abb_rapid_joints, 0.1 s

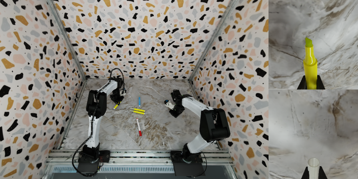R joints 8 94 59 -52 7 -29, 287 -284 65, 8 -12 -99, 60 -79 14, 14. L joints -16 131 108 -75 3 16, 393 183 57, -13 -2 -99, -52 -85 9, 14. Camera -133 53 875, 64 -1 -77, 0 -100 1
T_ROB_R: MoveAbsJ [7.9,94.2,59.0,-51.9,7.3,-29.3], vmax, fine, tool0;
T_ROB_R: g_MoveTo 13.9;
T_ROB_L: MoveAbsJ [-15.9,130.6,107.9,-74.6,2.8,16.0], vmax, fine, tool0;
T_ROB_L: g_MoveTo 13.8;

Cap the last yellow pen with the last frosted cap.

T_ROB_R: MoveAbsJ [24.0,90.8,55.1,-35.8,16.7,-46.2], vmax, fine, tool0;
T_ROB_R: g_MoveTo 0.0;
T_ROB_L: MoveAbsJ [-19.8,127.2,105.0,-77.3,11.9,19.6], vmax, fine, tool0;
T_ROB_L: g_MoveTo 0.0;
